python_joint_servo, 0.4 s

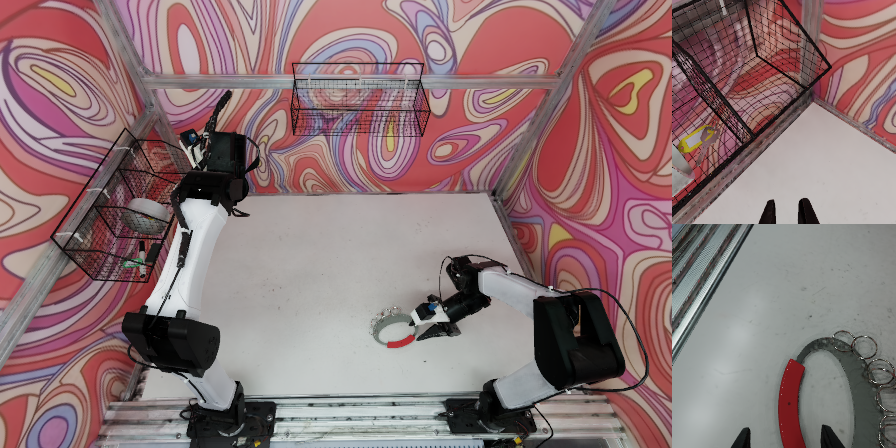R joints 9 90 47 -60 -49 -106, 179 -151 81, -24 73 -64, 95 31 -1, 35. L joints -8 95 112 -57 -44 -29, 428 364 375, 62 62 -48, 69 -72 -4, 13. Camera -118 59 880, 63 0 -77, -1 -100 0
right.servo_j([0.159, 1.571, 0.819, -1.049, -0.860, -1.851])
right.gripper.move(0.035)
left.servo_j([-0.146, 1.666, 1.948, -0.997, -0.768, -0.510])
left.gripper.move(0.013)

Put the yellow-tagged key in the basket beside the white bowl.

right.gripper.move(0.036)
left.servo_j([-0.166, 1.625, 1.932, -0.961, -0.753, -0.480])
left.gripper.move(0.014)
